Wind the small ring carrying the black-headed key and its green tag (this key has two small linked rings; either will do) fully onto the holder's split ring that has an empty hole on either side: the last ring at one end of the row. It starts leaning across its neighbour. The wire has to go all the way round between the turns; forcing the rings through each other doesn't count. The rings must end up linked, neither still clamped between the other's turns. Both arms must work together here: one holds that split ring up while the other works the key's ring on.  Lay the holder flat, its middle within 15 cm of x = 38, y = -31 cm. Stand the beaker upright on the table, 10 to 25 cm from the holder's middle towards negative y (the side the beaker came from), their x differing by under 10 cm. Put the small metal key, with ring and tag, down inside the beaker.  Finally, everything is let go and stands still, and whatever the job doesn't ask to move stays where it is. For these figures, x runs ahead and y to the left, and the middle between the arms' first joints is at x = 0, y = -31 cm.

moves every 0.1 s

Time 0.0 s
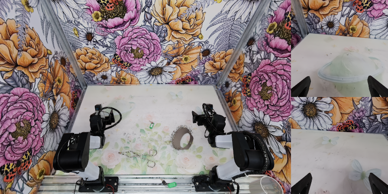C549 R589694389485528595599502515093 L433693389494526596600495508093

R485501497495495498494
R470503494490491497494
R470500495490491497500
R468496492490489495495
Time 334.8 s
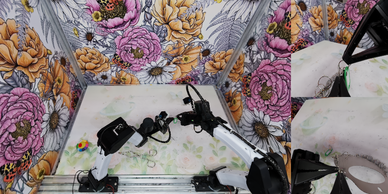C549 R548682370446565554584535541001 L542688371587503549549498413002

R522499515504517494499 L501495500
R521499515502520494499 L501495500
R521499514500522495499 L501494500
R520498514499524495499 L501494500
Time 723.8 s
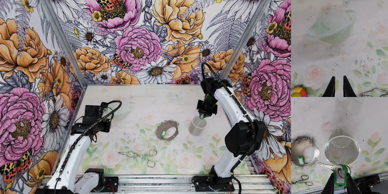C549 R584679368500600499593500464020 L445679359511579560598501481014

R501501499497488489500
R502500499495482485500
R501500499494479483500
R502501500493479482500
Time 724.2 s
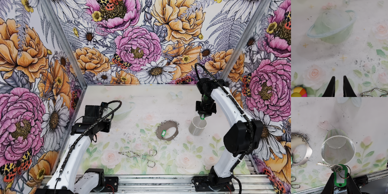C549 R584678367512599498597487479020 L445679359511579560598501481014

R504502500492479481500
R505502500492478481500
R505501500492478481500
R505500500492478480500
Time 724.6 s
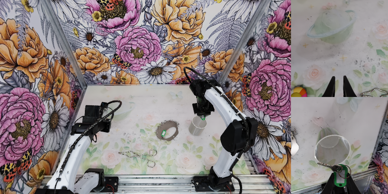C549 R585678367529596498596471501020 L445679359511579560598501481014

R505501500492478480500
R505501500492478479500
R506502499491478479500
R506504498490478478500
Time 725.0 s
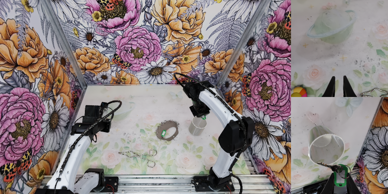C549 R585677367545589502587456522020 L445679359511579560598501481014

R506504498490478478500
R506503499491478478500
R505502501492478479500
R505500503493478479500
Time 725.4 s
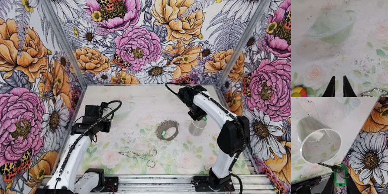C549 R586678366560580506570444544020 L445679359511579560598501481014

R504497504494478479500
R503495503495478480500
R503494503496477480500
R503492503497477480500
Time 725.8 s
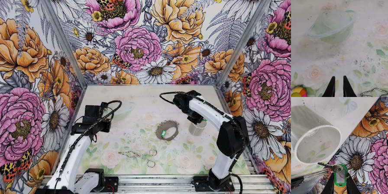C549 R587679366571569515548437561020 L445679359511579560598501481014

R503491504497477480500
R501491506497477480500
R501492506497477480500
R500492506497477480500
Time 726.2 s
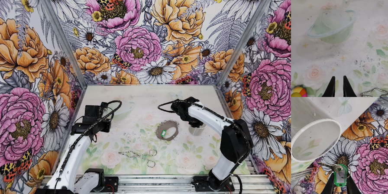C549 R587679365577558529522435572020 L445679359511579560598501481014

R500491506497477480500
R499491507498483485500
R498492507500490490500
R497493507501495494500
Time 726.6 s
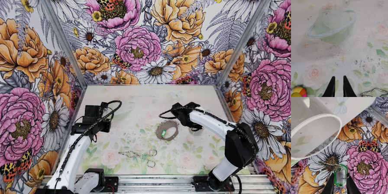C549 R588678366578550539504435576020 L445679359511579560598501481014

R497495504501497496500
R498496503501497496500
R498496502501498497500
R498496502501498497500
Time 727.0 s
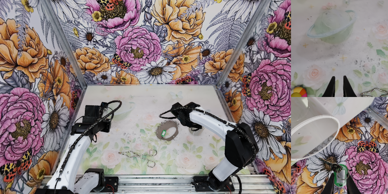C549 R588677367578549540502435576020 L445679359511579560598501481014

R498496501501498497500
R498496501501498497500
R498496501501498497500
R498497501500499497500
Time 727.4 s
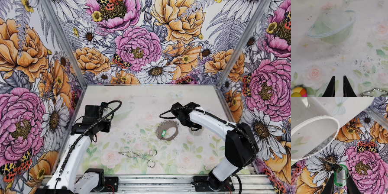C549 R588677367577549540502435576020 L445679359511579560598501481014

R499497500500499497500
R499496500501499497500
R498497500500499497500
R498497500500499497500
R498496500500499497500
R498496500500499497500
R498496500500499497500
R498496500500499497500
R498496500500499497500
R499497501501499497500
R499498502
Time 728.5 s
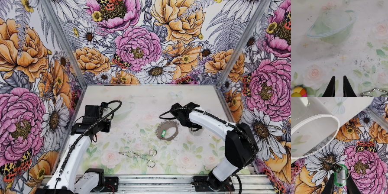C549 R587677366578548540500435576020 L445679359511579560598501481014

R499499502
hold
hold
hold
R499500501505504504500
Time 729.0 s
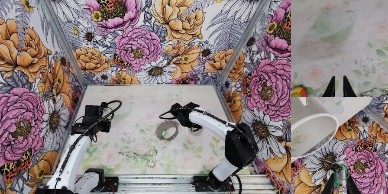C549 R587676367578547541500434576020 L445679359511579560598501481014

R499501501511507509500
R499501501515511513500
R499501501518513517500
R498501501519514519500
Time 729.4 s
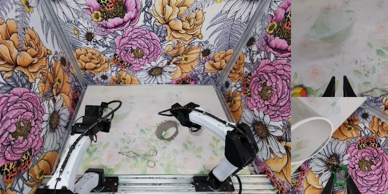C549 R587676366578548541511426567020 L445679359511579560598501481014

R498501501520514521500
R498500501521514522500
R499500502522515523500
R499501502522515523500
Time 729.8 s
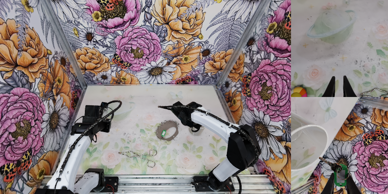C549 R587676366575552541530418550020 L445679359511579560598501481014

R498502502522515523500
R498503501521515522500
R498504500521515522500
R499505500520515522500
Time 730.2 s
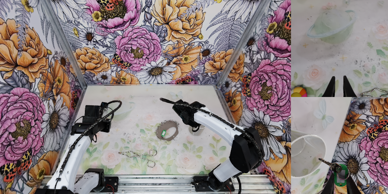C549 R587675367571556542549417528020 L445679359511579560598501481014

R500506500520515522500
R499507501516514523500
R499508501512513524500
R497510502504510525500
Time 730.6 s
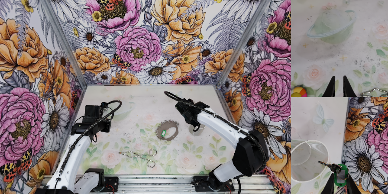C549 R588676366567562541565424510020 L445679359511579560598501481014

R496512502497508527500
R493511503492505528500
R491509504490504529500
R489511503487501529500
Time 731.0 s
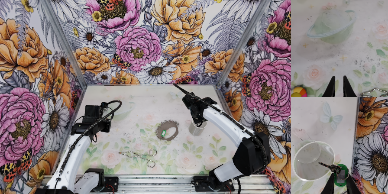C549 R589678367553578532581442506020 L445679359511579560598501481014

R488515502484500528500
R487517501483499528500
R486516501483498529500
R485514500483498529500
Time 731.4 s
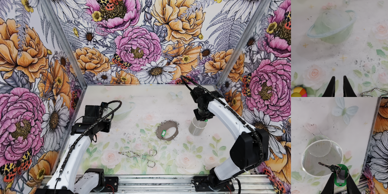C549 R589682367534592517593464510020 L445679359511579560598501481014

R485512501484498529500
R484512501484498529500
R484512500484498530500
R485508499489497523500
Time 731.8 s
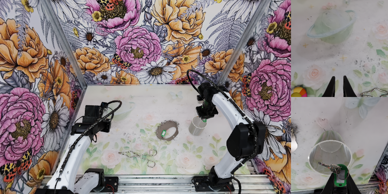C549 R588685368513599502599487511020 L445679359511579560598501481014

R486505499494497517500
R487501499498497511500
R489500502500497509500
R491500503500498507500
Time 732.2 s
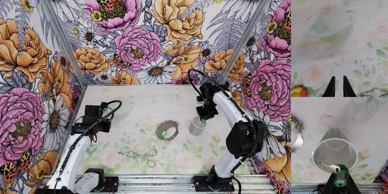C549 R587686367506600498599494512020 L445679359511579560598501481014

R492500503500498506500
R493500504501499506500
R493500504501499506500
R493500505501499506500
R494500505501499506500
R494500505501498506500
R494500505501498505500
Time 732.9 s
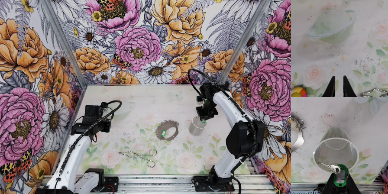C549 R587686366505600498599495513020 L445679359511579560598501481014

R494500505501499505500
R494500505501499505500
R494500505501499505500
R494500505501499505500
R494500505501499505500
R494500505501499505500
R495500504501499505500
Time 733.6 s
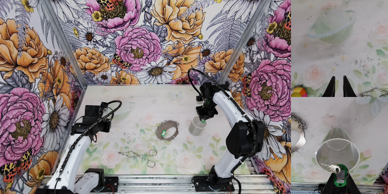C549 R586685367503600498599497513020 L445679359511579560598501481014

R496501503501499504500
R498501503
R499501503
R500501503
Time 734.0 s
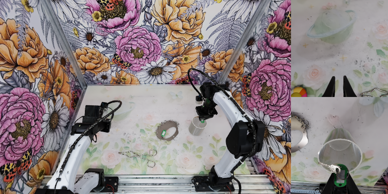C549 R585685367501600498599499514020 L445679359511579560598501481014

R500501503
R500501503
R503506502
R505512501
R505519500
R503523498
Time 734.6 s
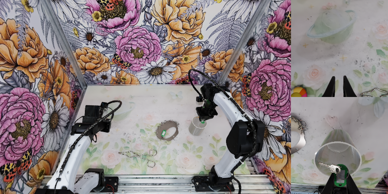C549 R586689367501600498599499514020 L445679359511579560598501481014

R501522500
R500522501
R499521502
R499521502
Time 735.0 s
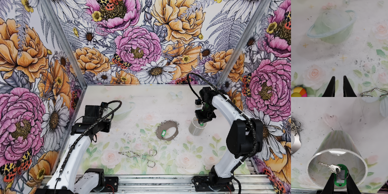C549 R586695367501600498599499514020 L445679359511579560598501481014

R499515502
R498515501
R498514501
R497516500
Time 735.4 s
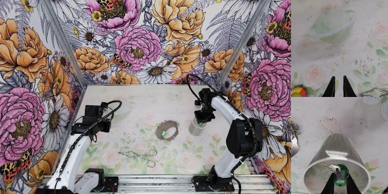C549 R586698368501600500599499514020 L445679359511579560598501481014

R497514499
R497514498
R497514498
R497515497
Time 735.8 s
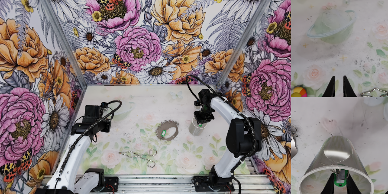C549 R586700369501600500599499514020 L445679359511579560598501481014

R497513497
R497510497
R497508497
R498507496
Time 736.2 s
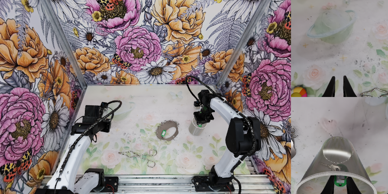C549 R586701369501600500599499514020 L445679359511579560598501481014

R498507496
R497507495
R498507495
R498507495
R497507495
R497507495
R498507495
R498507495
R498507495
R497507495
R497507495
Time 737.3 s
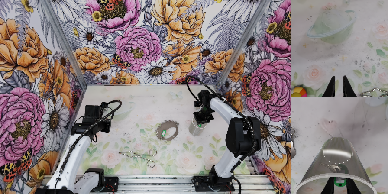C549 R586702369501600500599499514020 L445679359511579560598501481014

R498506496
R498505496
R498505496
R498504496
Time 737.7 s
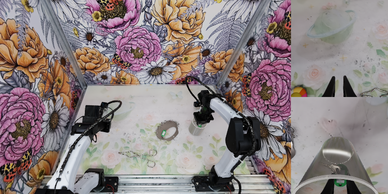C549 R586702369501600500599499514020 L445679359511579560598501481014

R498504497
R498504497
R498504497
R498504497
R498504497
R498503497
R498502498
hold
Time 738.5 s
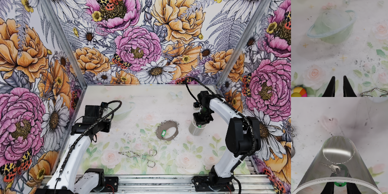C549 R586703368501600499599500514020 L445679359511579560598501481014

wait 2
R499503500
R498505500
R498507500
R499508501
R500507501
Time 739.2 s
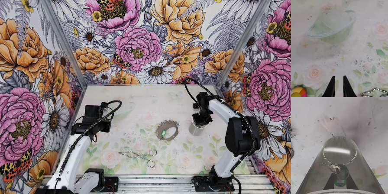C549 R585705367501600499599500514020 L445679359511579560598501481014

R500506502
R500505502
R500505502
R500505501
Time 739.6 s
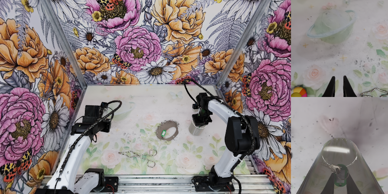C549 R585707368501600499599500514020 L445679359511579560598501481014

R500505501
R500504501
R500504501
R500503500
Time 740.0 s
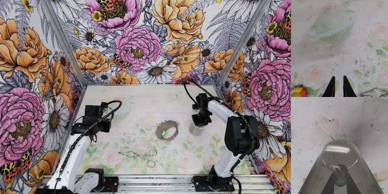C549 R585708368500600499599500514020 L445679359511579560598501481014

R500502500
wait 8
R500500500
hold
hold
hold
R500498500500500500514
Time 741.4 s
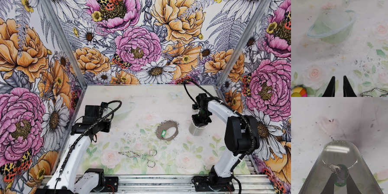C549 R585708368500600499599500514020 L445679359511579560598501481014

R500497501
R500497500
R501501498499500500496
R501501498
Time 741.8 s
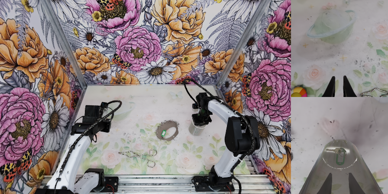C549 R585707368500600500599500514026 L445679359511579560598501481014

hold
R501498500
R501497500
R501497500
R501498500
R501498500
R501498500
R501498500
R501498500
R501498500
R501498500
R500498500
R500498500
R500498500
R500498500
R500498500
R500498500
R500498500
R500498500
R500498500
R500498500
R500498500
R500498500
R500498500
hold
R500498500
R500493500
R500489500
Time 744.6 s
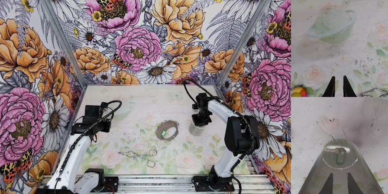C549 R585707368500600499599500514024 L445679359511579560598501481014

R500481501500500500495
R500474503501500500495
R500500500500500500500
R500500500
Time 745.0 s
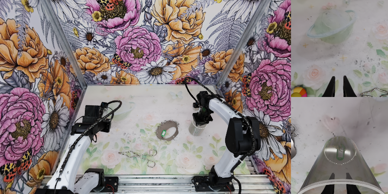C549 R585704367500600498599500514019 L445679359511579560598501481014

R500505499
R500500503
R500500504
R500500504
R500485504501500500504
R500470504
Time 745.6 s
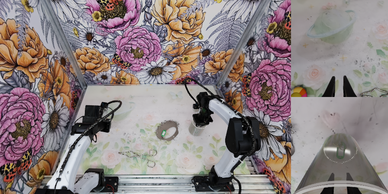C549 R585703366500600496599500514021 L445679359511579560598501481014

R497458503501499500505
R495453501
R486462487503496500509
R477473476503493501508
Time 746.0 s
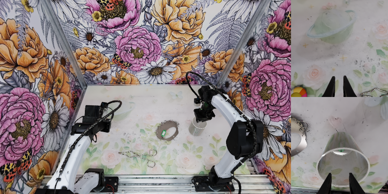C549 R582690366500600501599500516030 L445679359511579560598501481014

R478484476503494501500
R477491475503494501509
R476497477503494501509
R474498478504494501500
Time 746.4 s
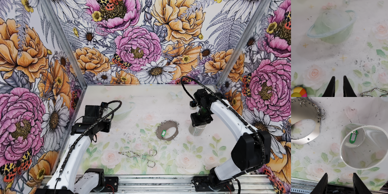C549 R574686357499600504597500525041 L445679359511579560598501481014

R480497488505496501500
R484497493505498501508
R486499495504499501508
R487500495504498500505
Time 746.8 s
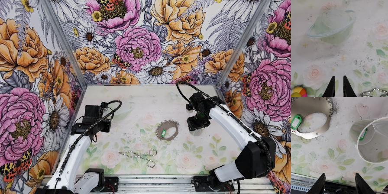C549 R569685351498600506595500530049 L445679359511579560598501481014

R487499496504498500500
R490498498505499500500
R491499500504499500500
R492499500504499500500
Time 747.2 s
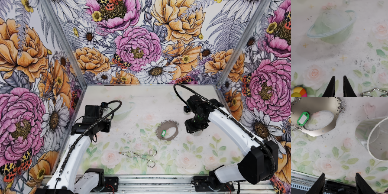C549 R565685348496600508594501533049 L446679359511579560598501481014

R493500501504499500500
R493500501504499500500
R494500502504500500500
R496500505504500500500
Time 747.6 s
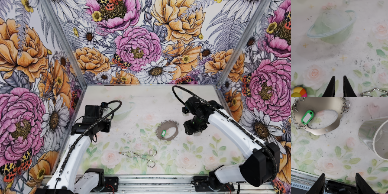C549 R564684347496600509594501535049 L446679359511579560598501481014

R498500506503501500500
R499500507503501499500
R499500507503501499500
R499501507503500499500
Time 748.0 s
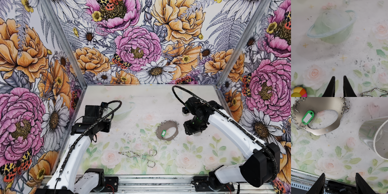C549 R563684347496599509594501534049 L446679359511579560598501481014

R499500507503500499500
R499500507503500499500
R499500507503500499500
R499500507503500499500
R499500507503500499500
R499500506
R500501505
R500501503
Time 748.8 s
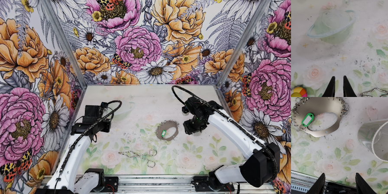C549 R563684348496599511594500534049 L446679359511579560598501481014

R500501502
hold
hold
hold
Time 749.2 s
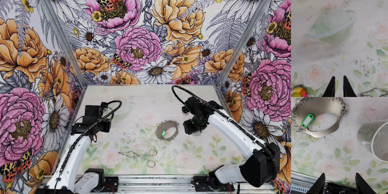C549 R563684348496599512594500534049 L446679359511579560598501481014

hold
hold
hold
hold
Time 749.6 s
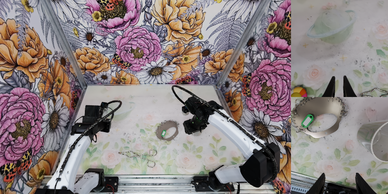C549 R563684348496599512594499534049 L446679359511579560598501481014

hold
hold
hold
hold
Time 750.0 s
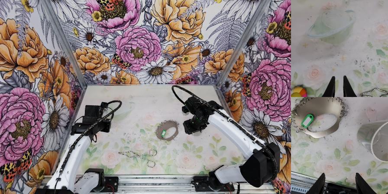C549 R563684348496599512594499534049 L446679359511579560598501481014

done
